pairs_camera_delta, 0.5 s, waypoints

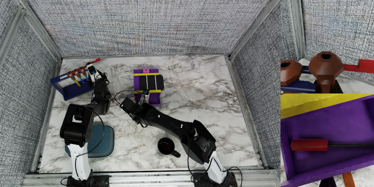R 19 82 928, 12 -11 99, 97 21 -10, 0. L -268 -132 920, -49 -79 36, 87 -46 19, 20. Camera 914, 0 -44 -90

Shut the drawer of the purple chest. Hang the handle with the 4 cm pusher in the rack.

R: position x=+0 y=-38 z=+13 rotation rx=+2.1 ry=+1.1 rz=-0.8 | L: position x=+0 y=+11 z=+19 rotation rx=-3.6 ry=-0.1 rz=+0.1 grip=-20
